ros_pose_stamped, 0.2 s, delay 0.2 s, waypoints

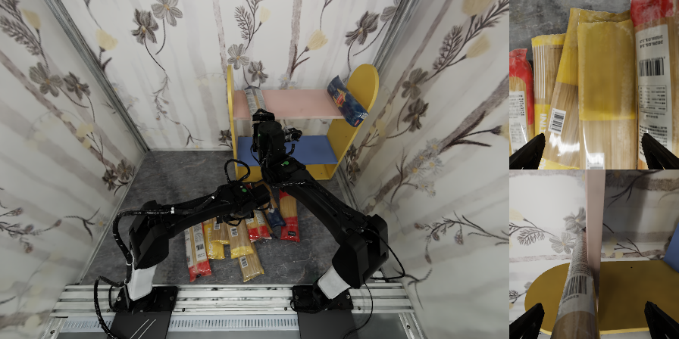R 478 -89 404, 99 10 -7, -7 -2 -100, 93. L 276 21 111, 31 27 -91, 26 -95 -19, 94. Camera -58 -61 800, 64 -1 -77, -1 -100 1
right_pose: {position: {x: 0.4779, y: -0.0890, z: 0.4044}, orientation: {x: -0.546, y: 0.487, z: -0.458, w: 0.505}}
right_gripper: {position: 0.0934}
left_pose: {position: {x: 0.2759, y: 0.0211, z: 0.1114}, orientation: {x: -0.971, y: -0.112, z: -0.174, w: 0.116}}
left_gripper: {position: 0.0941}

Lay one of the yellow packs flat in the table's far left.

right_pose: {position: {x: 0.4761, y: -0.0887, z: 0.4048}, orientation: {x: -0.544, y: 0.485, z: -0.460, w: 0.507}}
right_gripper: {position: 0.0946}
left_pose: {position: {x: 0.2757, y: 0.0208, z: 0.1092}, orientation: {x: -0.972, y: -0.114, z: -0.171, w: 0.117}}
left_gripper: {position: 0.0946}
